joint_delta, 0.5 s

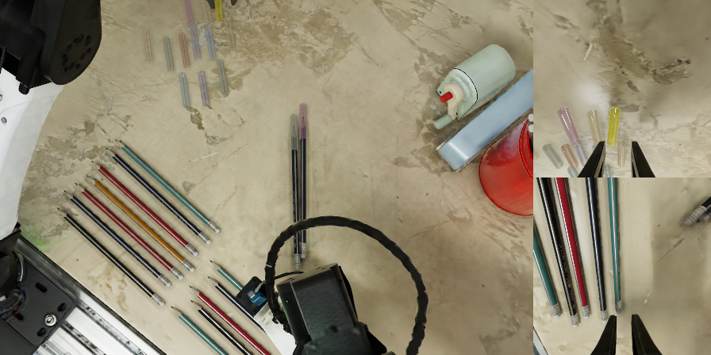R joints 57 93 56 -46 1 -28, 161 -57 44, 6 9 -99, 99 -9 5, 15. L joints 2 140 122 -78 3 -45, 448 313 32, -11 -6 -99, 73 -68 -4, 23. Camera 150 14 756, 19 14 -97, 61 -79 0

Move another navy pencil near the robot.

R507633680445499872499 L312333288576509387507
